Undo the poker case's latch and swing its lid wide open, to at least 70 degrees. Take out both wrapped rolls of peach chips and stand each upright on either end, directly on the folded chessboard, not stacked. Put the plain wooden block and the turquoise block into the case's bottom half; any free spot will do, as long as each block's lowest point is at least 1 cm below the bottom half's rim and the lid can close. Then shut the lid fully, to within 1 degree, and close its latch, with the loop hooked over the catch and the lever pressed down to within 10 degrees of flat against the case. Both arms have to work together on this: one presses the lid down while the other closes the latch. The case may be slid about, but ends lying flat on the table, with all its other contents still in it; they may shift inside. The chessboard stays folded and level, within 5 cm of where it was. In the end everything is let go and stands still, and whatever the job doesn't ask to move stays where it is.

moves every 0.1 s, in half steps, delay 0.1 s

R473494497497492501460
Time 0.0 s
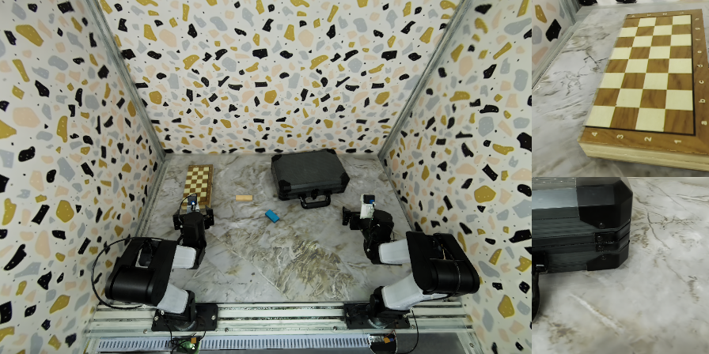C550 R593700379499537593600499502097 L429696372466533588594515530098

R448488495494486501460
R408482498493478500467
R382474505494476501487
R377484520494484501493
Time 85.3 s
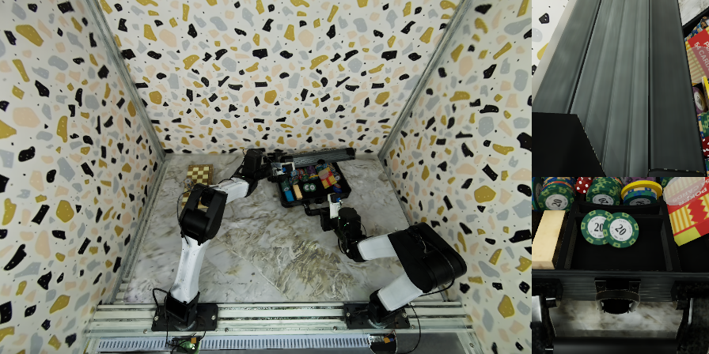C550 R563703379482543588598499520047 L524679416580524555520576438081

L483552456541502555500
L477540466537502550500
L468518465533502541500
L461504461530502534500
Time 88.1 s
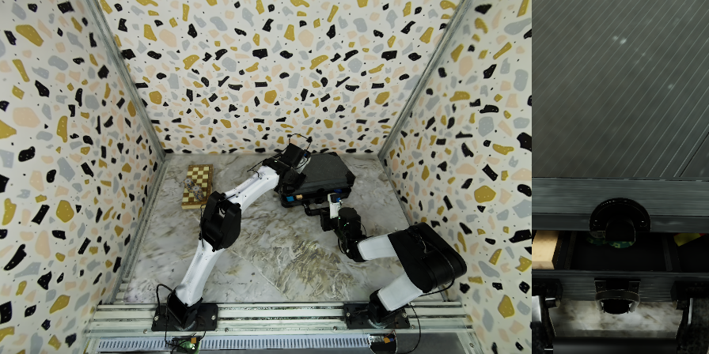C550 R563703379482543588598499520047 L534684402540578548577500437000

L492528487493496507500
L490526489493498507500
L492526490491498506500
L492526490491500506500
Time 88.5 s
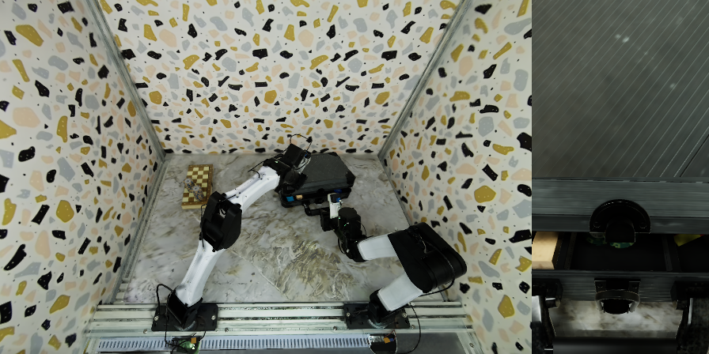C550 R563703379482543588598499520047 L534684402538579549578500438000

L492524490492500505500
L494522491494500506500
L493522493494500506500
L493520493494500506500
L494518494495500504500
L496516495
L495516497
L495516497
L495514497
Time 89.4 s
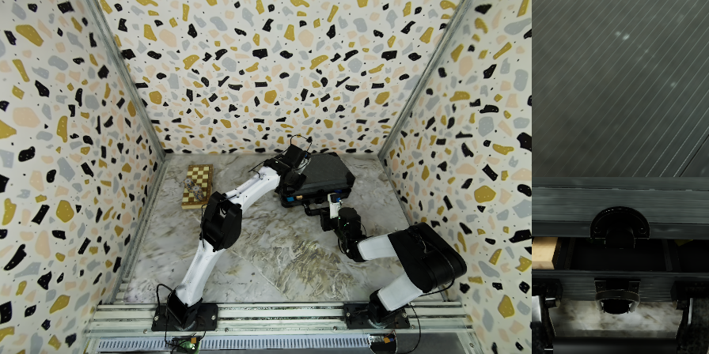C550 R563703379482543588598499520047 L534685401538579548578500438000

L495514497
L495512497
L495512497
L495512497
L496512495
L498510496
L498508496
L497506498
L497506498
L497506498
L498506496
L498506496
L498506496
L497504498
L498504499
L498504499
L498504499
L498504499
L498504499
L499504497
L499504497
R498504506506500502500 L498508496499500502506
R500510512512500503500 L499510494
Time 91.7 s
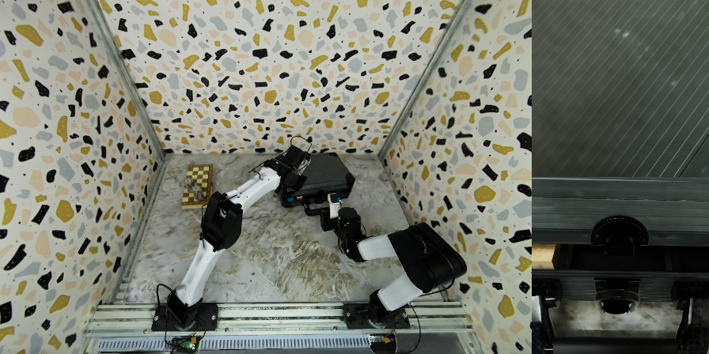C550 R563703379482543589598499520047 L534686401537580547578500438000

R497516515518500505500 L498514496
R497518515521500504500 L498510496
R498506518527502506500 L498508499
R498494525532502506500 L498504499
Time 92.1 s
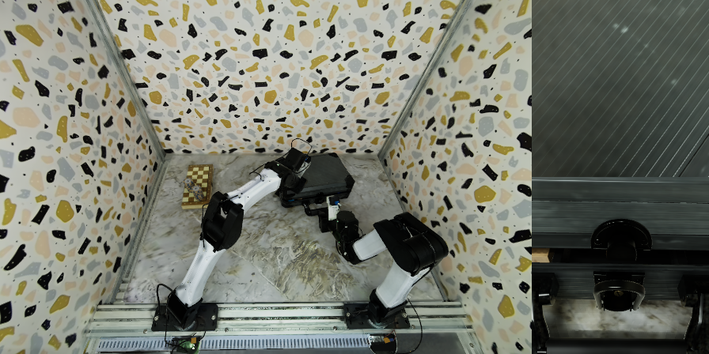C550 R562708380482539590598500520047 L534689400537581546578500437000

R498488525530502505500 L501496503
R500484526527502506500 L503490507505500496500
R499478531521502504500 L507482512509500494500
R500478533517502504500 L508486510509500494500
